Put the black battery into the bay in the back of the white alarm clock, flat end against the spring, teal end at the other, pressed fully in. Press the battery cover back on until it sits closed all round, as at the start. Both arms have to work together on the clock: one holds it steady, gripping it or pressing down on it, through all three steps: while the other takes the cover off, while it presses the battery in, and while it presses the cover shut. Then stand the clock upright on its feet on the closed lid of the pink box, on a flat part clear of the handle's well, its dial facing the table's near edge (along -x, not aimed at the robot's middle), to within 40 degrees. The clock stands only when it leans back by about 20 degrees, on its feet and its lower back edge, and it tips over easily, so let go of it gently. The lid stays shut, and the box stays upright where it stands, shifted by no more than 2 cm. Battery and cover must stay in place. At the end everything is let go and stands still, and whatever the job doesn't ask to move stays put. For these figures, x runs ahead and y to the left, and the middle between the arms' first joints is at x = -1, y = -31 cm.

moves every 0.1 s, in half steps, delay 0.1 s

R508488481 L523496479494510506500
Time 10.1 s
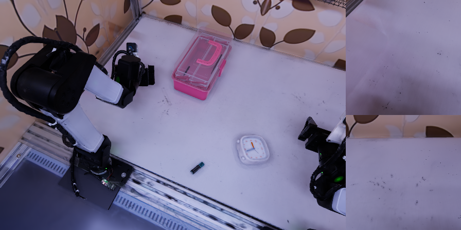C559 R621649328537523590592504461093 L474661400506547588600496495093

R513478461 L545494460489518510500
R517470452 L558490452487524513500
R518468447 L562490445485526516500
R512482445494494501500 L557498442481524521500
R508492448491494503500 L554498447482522520500
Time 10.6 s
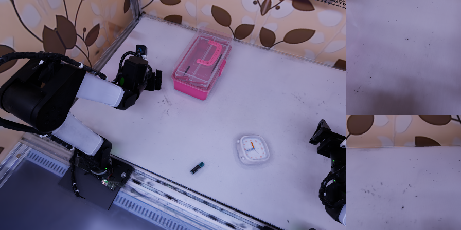C559 R626641320540519590591505458093 L485660390517555582598500479093

R497504467491492503500 L554492449484522521500
R488518485490490505500 L552490450483522522500
R488522497491492503500 L549488451486522522500
R491514499494494501500 L550488449486522522500
R496506499 L549488446486522522500
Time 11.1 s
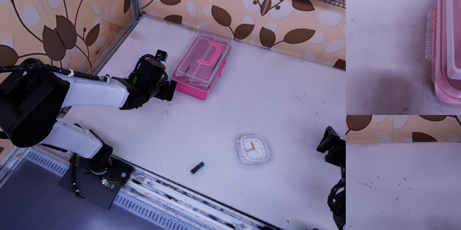C559 R626641315538522590592505460093 L498659379526564572592507461093

R498504499 L549488451486520522500
L550486449485520519500
L551488447484522521500
L547492450484520521500
L549496446483522522500
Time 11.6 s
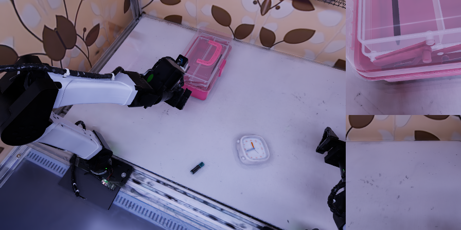C559 R625642315536523590592505462093 L511656368531573561582512444093

L551498443483522522500
L550498444482522520500
L553496441482524520500
L553496441481524519500
L553496441481524519500
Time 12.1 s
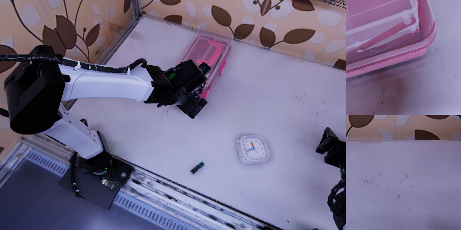C559 R625642315536523590592505462093 L523655357532582548570514430093

L554496439481524519500
L555496438481526521500
L551496440482524520500
L552496438481526521500
L551496436480528523500
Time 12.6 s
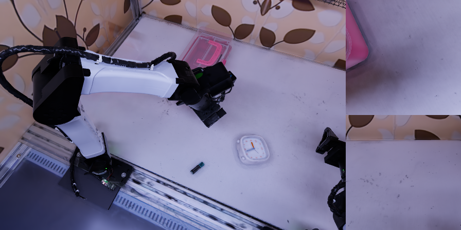C559 R625642315536523590592505462093 L536653346531589534556512418093

L548496438481528521500
L549498436483530522500
L545498434482530524500
L546498437482530524500
L545500434482530524500
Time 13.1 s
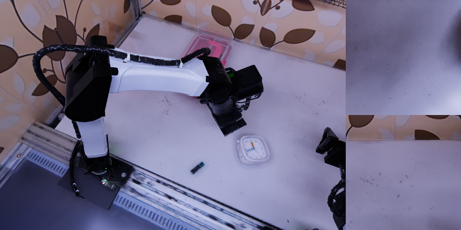C559 R625642315536523590592505462093 L550650335528594520540507409093

L540500435482530524500
L536502437482528524500
L517504452487522520500
L508506458487520520500
L504506464490518520500
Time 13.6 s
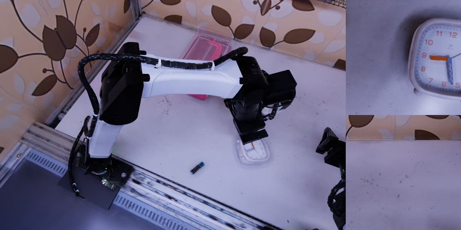C559 R625642315536523590592505462093 L559649326522597509526503404093

L513504465491516518500
L510506466492516516500
L504508469492514516500
L500508474493512515500
L500508478494510513500
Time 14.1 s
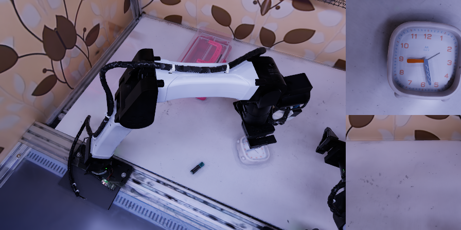C559 R625642315536523590592505462093 L563648321518598503519500402093

L500508478494510513500
L503508478494510513500
L501508479495510511500
L495510482495508511500
L490510486496506509500
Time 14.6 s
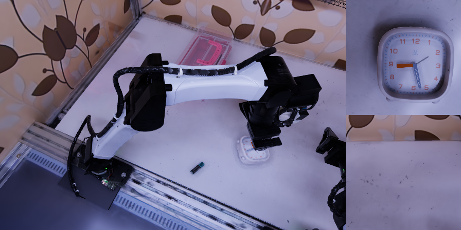C559 R625642315536523590592505462093 L565648319515599501516498401093

L490510489497504508500
L494508491497504508500
L494508491498504506500
L495508492498504506500
L495508492
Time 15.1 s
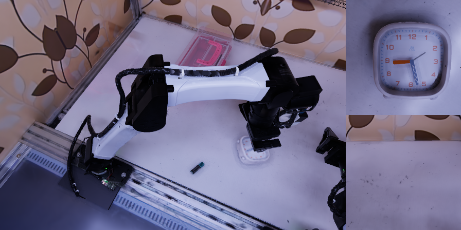C559 R625642315536523590592505462093 L565648318513599500514498401093

L498504496
hold
hold
hold
hold
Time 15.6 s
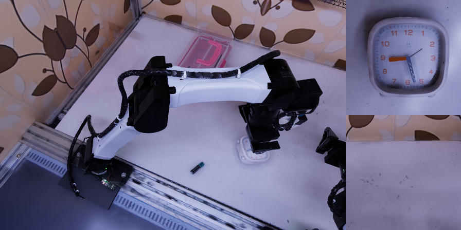C559 R625642315536523590592505462093 L564649318511599499513498401093

hold
L504518498500500507500
L508536495499500516500
L509556494499500521500
L499568490500500526500
L488566492499500523500
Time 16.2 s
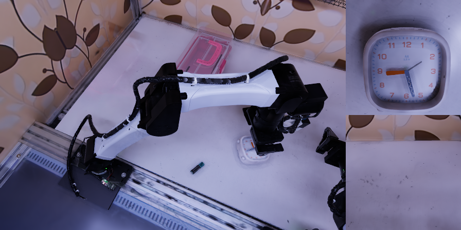C559 R625642315536523590592505462093 L567656317504600498513498401093

L489556495500498514500
L488534500500498507500
L492530502
L496530502
L499532502
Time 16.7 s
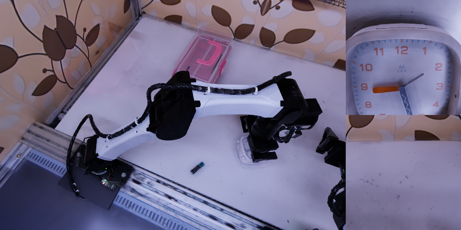C559 R625642315536523590592505462093 L566664316498600498512498401093

L499528502
L501522503
L499514502
L499514502
L497514501
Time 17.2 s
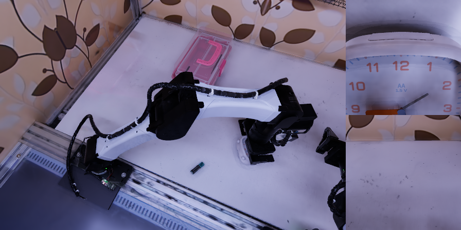C559 R625642315536523590592505462093 L566669316498600498512498401093

L496516502
L494518501
L496510502
L496508502
L496508502
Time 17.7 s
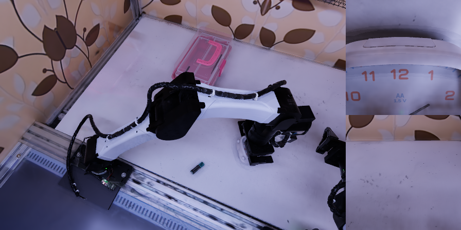C559 R625642315536523590592505462093 L566671316498600498512498401093

L496506502
L496506502503498499460
L496506502502498501460
L496506502502498501460
L496506502502498501460
L497506501502498501460
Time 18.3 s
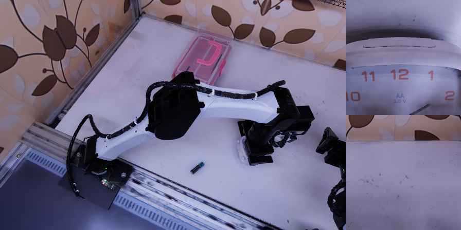C559 R625642315536523590592505462093 L566671316499600498512498401092

L497506501
L497506501
L497506501
L497506501
L497506501
L497506501
L497506501
L497506501
R481490504502490501460 L497502501
R460482507502482501460 L497498501
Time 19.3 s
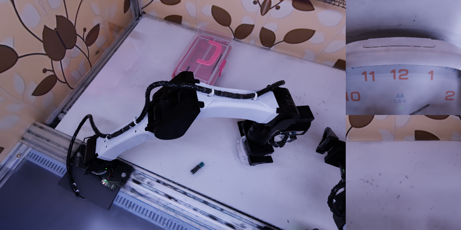C559 R625642315536523590592505462074 L566671316499600498513498401092

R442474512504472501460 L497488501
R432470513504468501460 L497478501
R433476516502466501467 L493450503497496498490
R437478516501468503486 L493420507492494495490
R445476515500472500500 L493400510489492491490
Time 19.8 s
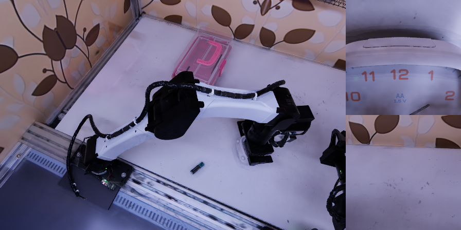C559 R616638316523520595597506475012 L565670316497600497513498401092

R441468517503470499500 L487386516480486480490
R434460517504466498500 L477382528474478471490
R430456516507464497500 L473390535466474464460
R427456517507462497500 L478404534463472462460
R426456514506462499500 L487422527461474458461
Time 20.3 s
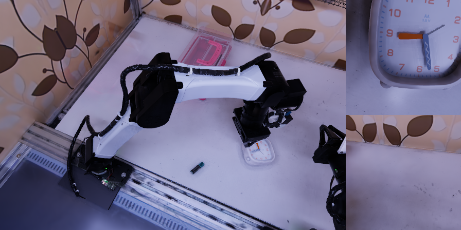C559 R606634319506518598600507493012 L559654321510598483525481405020

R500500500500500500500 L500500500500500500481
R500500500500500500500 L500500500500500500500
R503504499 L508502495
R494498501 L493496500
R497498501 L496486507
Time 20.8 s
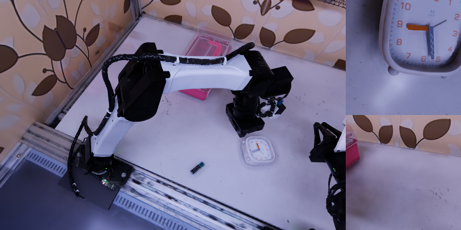C559 R604633319501518598600507498012 L558655321513597479528476407000

L497484508
R496498502 L497486508
R496498502 L513476499509506497540
L525470487518514498540
L534464481524518496540
L526480481520518499540
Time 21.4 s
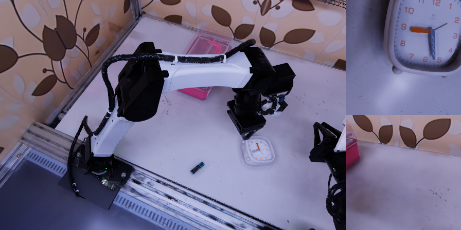C559 R604633319501518598600508498012 L561649322517597485525481405047

L515502481517516506540
L509512489517514511527
L514508493516512508511
L515504491516514505500
L513500487516514505500
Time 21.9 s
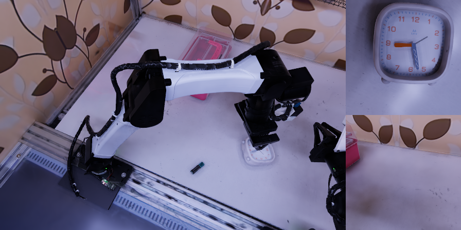C559 R604633319501518598600507498012 L564648319515598491518488402092

L515502488516512505500
L515502488516512505500
L508506491513510506500
L503510495509508504500
L501512498507506504500
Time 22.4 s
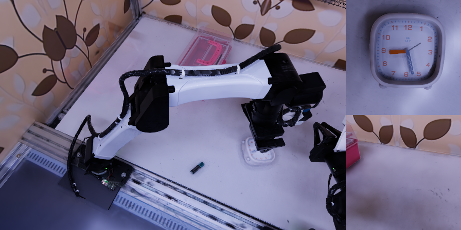C559 R604633319501518598600507498012 L566646317515599496513494401092

L503510499505506503500
L502512497505506503500
L502512497505504503500
L502510497502504504500
L502510497
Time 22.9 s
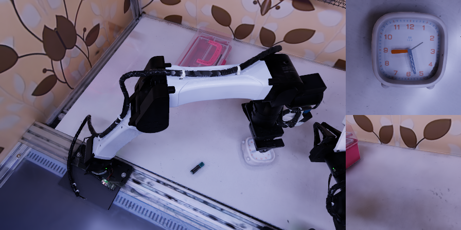C559 R604633319501518598600507498012 L566647317514599498512496401092

L503504499
hold
L503492499
L501494498
hold
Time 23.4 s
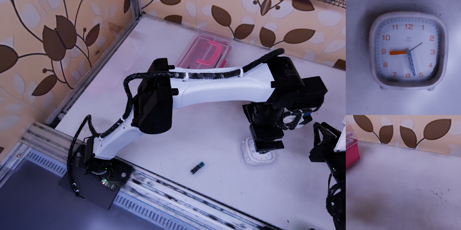C559 R604633319501518598600507498012 L566647317513599498511496401092

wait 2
L505520496502500508500
L512540493502500516500
L515560491500500522500
L508574491500500529500
L496574495501500524500
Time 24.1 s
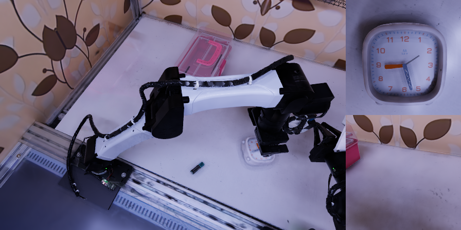C559 R604633319501518598600507498012 L571654316506600498510497400092

L487566498501498517500
L481542500500498512500
L493526503
L508510503
L505518503
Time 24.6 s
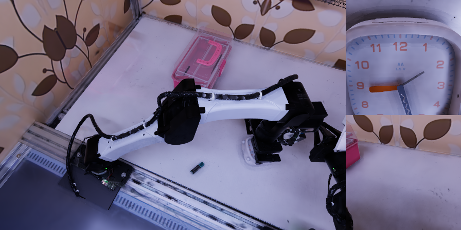C559 R604633319501518598600507498012 L569666315496600498509498400092

L503516502
L505510503502498494500
L508500503503498492500
L509494504501498491500
L508494503501498491500
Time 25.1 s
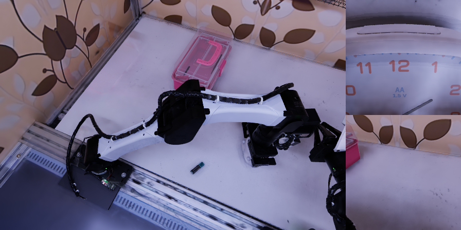C559 R604633320501518598600507498012 L568672315495600498509499400093

L506498502500498493500
L506500502500498493500
L506496502500496493500
L504492501500496493500
L504490501499496494500
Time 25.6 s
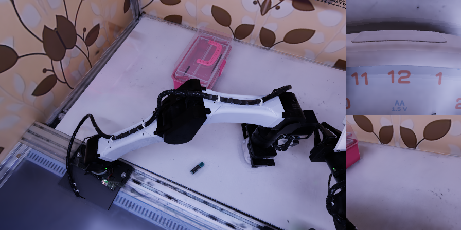C559 R604633320501518598600507498012 L568674316496600498509499400093

L503488499
L503488499
L504488501
L503488499
L502488501
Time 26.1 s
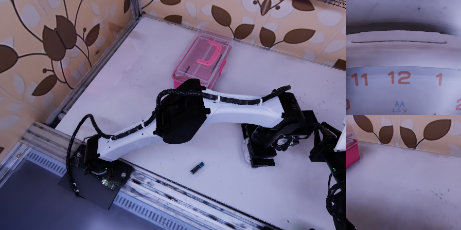C559 R604633320501518598600507498012 L569674316497600498510499400093

L502488501
L502488501
L502488501
L502490501
L502490501
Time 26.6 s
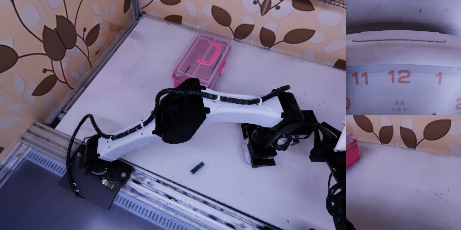C559 R604633320501518598600507498012 L569674316498600499511499401093

L500492500
L500496500
hold
hold
hold
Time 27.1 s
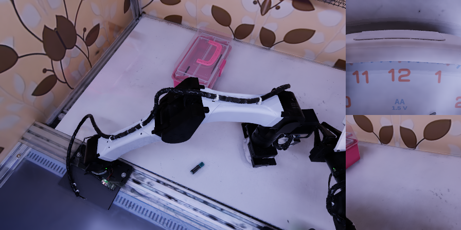C559 R604633320501518598600507498012 L569673316498600499511499401093

L501504498
L501508498
L500510500
L500510500
L500510500502502501460
